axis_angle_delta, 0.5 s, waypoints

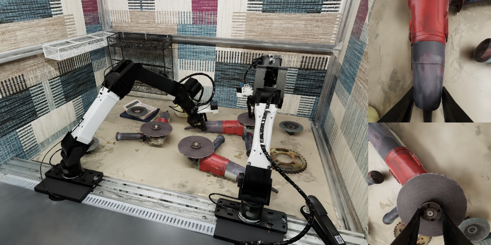R 490 -275 108, 8 20 -98, 87 -49 -3, 38. L 451 -65 39, 29 -52 -80, -96 -17 -23, 48. Camera -531 -268 600, 84 26 -48, 29 -96 -1

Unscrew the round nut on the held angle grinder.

right position: 0.4 -0.2 3.1; rotation: -0.02 -0.44 0.90 11.8; gripper: 0.0
left position: 0.5 -0.7 1.3; rotation: 0.09 -1.00 0.01 0.4; gripper: 7.6
